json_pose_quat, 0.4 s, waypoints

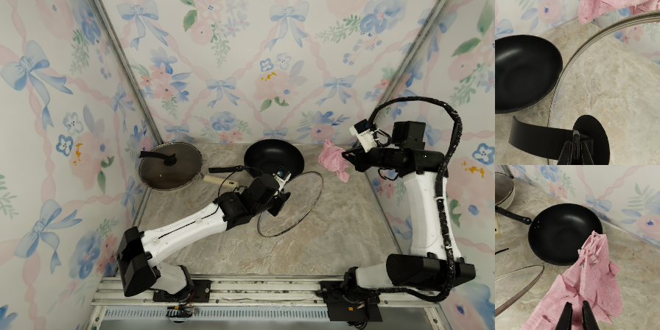R 361 -267 361, 66 45 -60, 55 -83 -1, 9. L 260 -41 263, 59 -59 -55, -70 -71 2, 6. Camera -118 78 882, 63 -1 -77, 1 -100 1
{"right": {"position": [0.361, -0.267, 0.361], "rotation": [0.134, -0.858, -0.257, -0.425], "gripper": 0.009}, "left": {"position": [0.260, -0.041, 0.263], "rotation": [0.186, 0.817, -0.329, 0.435], "gripper": 0.006}}

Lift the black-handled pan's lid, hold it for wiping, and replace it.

{"right": {"position": [0.391, -0.262, 0.348], "rotation": [0.151, -0.835, -0.278, -0.449], "gripper": 0.000}, "left": {"position": [0.277, -0.067, 0.279], "rotation": [0.034, 0.753, -0.411, 0.513], "gripper": 0.000}}
